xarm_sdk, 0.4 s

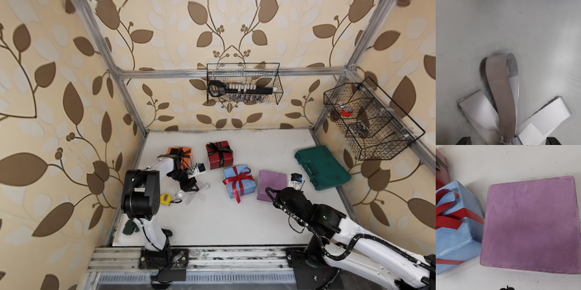R 216 -185 160, 76 11 -64, -12 -94 -31, 0. L 316 192 45, -2 -52 -85, -93 -31 21, 52. Camera -109 63 885, 64 1 -77, -1 -100 -2
right.set_servo_cartesian([215.5, -184.9, 160.3, -154.3, -44.4, -26.1])
right.set_gripper_position(0)
left.set_servo_cartesian([316.3, 192.3, 45.1, 165.9, -28.6, -64.5])
left.set_gripper_position(472)

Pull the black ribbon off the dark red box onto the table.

right.set_servo_cartesian([199.6, -149.5, 181.4, -168.8, -51.5, -11.6])
left.set_servo_cartesian([318.2, 190.5, 99.4, 168.5, -28.8, -66.7])
left.set_gripper_position(514)
